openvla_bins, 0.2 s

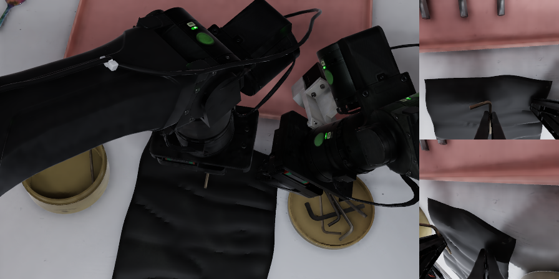R 65 40 743, -60 26 76, 78 40 48, 0. L 0 20 730, 6 33 94, 98 15 -12, 2. Camera 701, 3 -44 -90

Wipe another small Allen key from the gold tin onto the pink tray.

128 128 128 128 128 128 0 126 136 125 128 128 128 0
